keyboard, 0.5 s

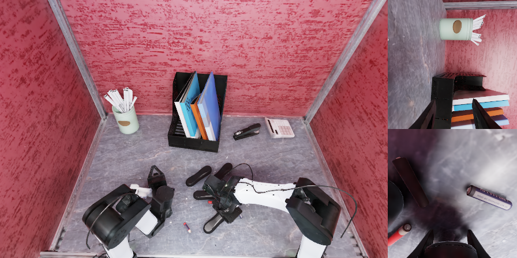R 137 895 302, 1 100 0, 65 0 -76, 44. L -148 797 439, -29 13 95, -5 -99 12, 50. Camera 910, 1 76 65, 100 -1 0

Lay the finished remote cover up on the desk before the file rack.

R> r19 z15 L> x1
